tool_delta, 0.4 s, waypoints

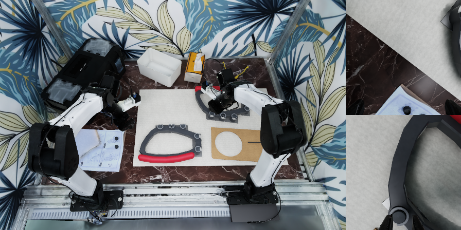R 182 817 501, -23 94 24, 75 1 66, 23. L -213 790 427, 22 96 15, 62 -1 -79, 92. Camera 887, -1 87 49, 100 1 0

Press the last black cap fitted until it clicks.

R494496502499463500499 L501500499500500500500
